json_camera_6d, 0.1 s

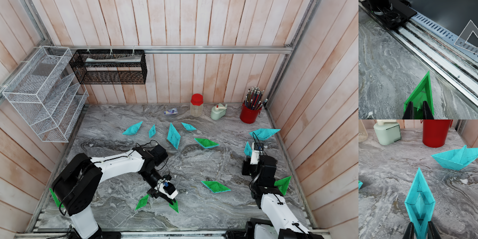R 319 174 897, 8 -34 94, 100 6 -6, 17. L -29 322 789, 61 79 7, -68 56 -47, 7. Camera 901, -1 -65 -76
{"right": {"position": [0.319, 0.174, 0.897], "rotation": [0.032, -0.938, -0.346, 0.996, 0.058, -0.063], "gripper": 0.017}, "left": {"position": [-0.029, 0.322, 0.789], "rotation": [0.409, -0.239, -0.881, -0.680, 0.564, -0.469], "gripper": 0.007}}

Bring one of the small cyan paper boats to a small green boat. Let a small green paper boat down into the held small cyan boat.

{"right": {"position": [0.236, 0.191, 0.878], "rotation": [-0.160, -0.931, -0.328, 0.950, -0.235, 0.204], "gripper": 0.014}, "left": {"position": [-0.040, 0.301, 0.774], "rotation": [0.511, -0.322, -0.797, -0.466, 0.675, -0.571], "gripper": 0.004}}
